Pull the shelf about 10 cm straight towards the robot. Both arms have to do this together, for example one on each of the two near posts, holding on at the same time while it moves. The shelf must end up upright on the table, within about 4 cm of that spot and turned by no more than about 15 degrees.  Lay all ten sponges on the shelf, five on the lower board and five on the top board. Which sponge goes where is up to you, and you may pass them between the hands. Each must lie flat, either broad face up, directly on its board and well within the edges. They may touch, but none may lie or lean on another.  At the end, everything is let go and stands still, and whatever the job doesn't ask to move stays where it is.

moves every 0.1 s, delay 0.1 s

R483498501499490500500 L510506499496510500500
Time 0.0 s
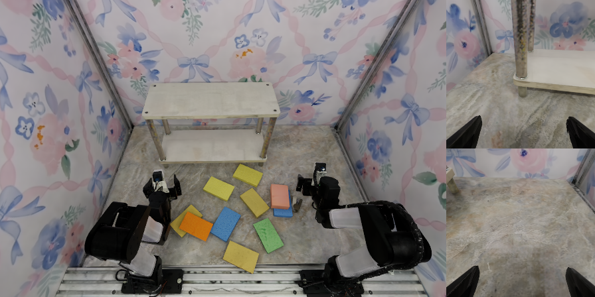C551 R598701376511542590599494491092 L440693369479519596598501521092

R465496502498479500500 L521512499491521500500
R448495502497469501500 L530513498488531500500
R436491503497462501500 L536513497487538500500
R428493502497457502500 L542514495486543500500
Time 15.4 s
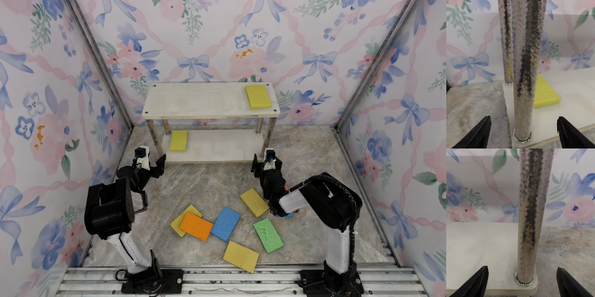C551 R548688395501507600600498499072 L432683392525508597597497475072

L500503498
L500503498
L500503498
L500503498
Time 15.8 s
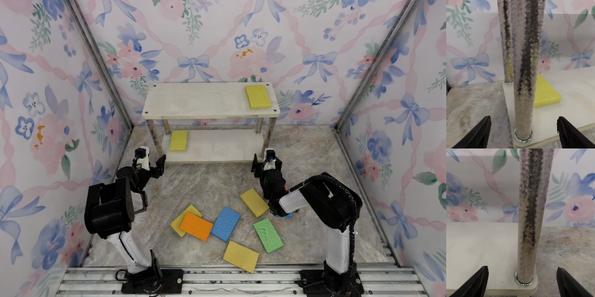C551 R548688395501507600600498499072 L432684392525507597597498475072

L500502499
hold
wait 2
R497504509498498499500 L502506510498499499500
R494509518496496498500 L503510519495497498500
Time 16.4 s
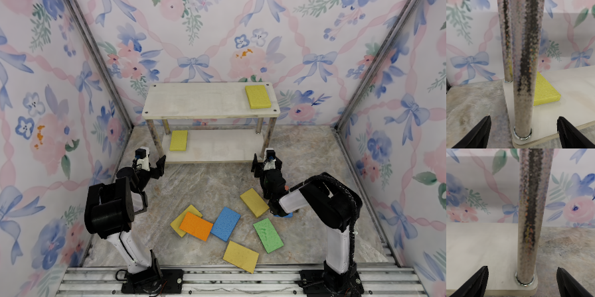C551 R548688395501506600600498499072 L432684392525508597597498475072

R494508527497496498494 L505509529496497498494
R493506530497496499494 L508503534498497499494
R493504523498496499480 L507499528499498499480
R494502516498497499483 L504499520499498499483
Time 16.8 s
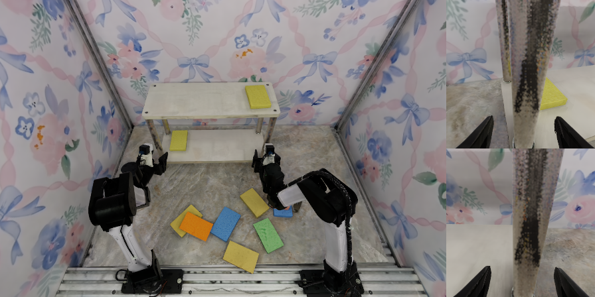C551 R548689403501507600600498499063 L434687399525510596597497475063

R494501508499497499473 L501498512499498499473
R494501505499498499482 L501498508500499499482
R495501503499498499475 L502498506500499499474
R494500503499498500483 L502498506500499499483
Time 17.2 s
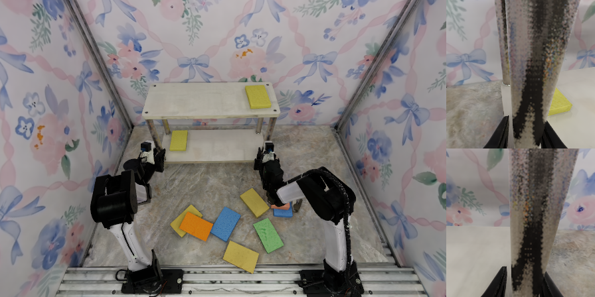C551 R549689405501508600600498499029 L434687402525511596597497475029

R492493495501497501490 L499491500502498500490
R493486489503498500490 L498484493504498499491
R497485483503499500491 L499484486504499499491
R498484476504500501490 L502485479504501499490
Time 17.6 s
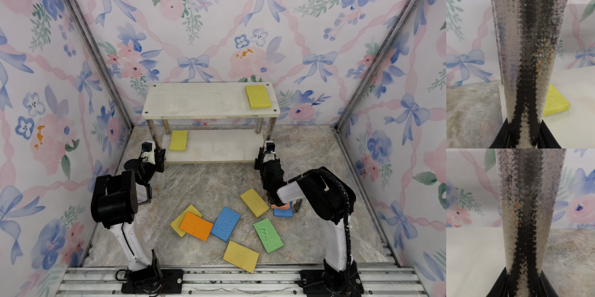C551 R549689405502507600600500498026 L435687401525510596597498475026

R498484470503500501490 L502485473504501499490
R497484467503500500490 L502485471504501499490
R498484465503500500490 L502485468504501499490
R498485465503500500490 L502486468504502499490
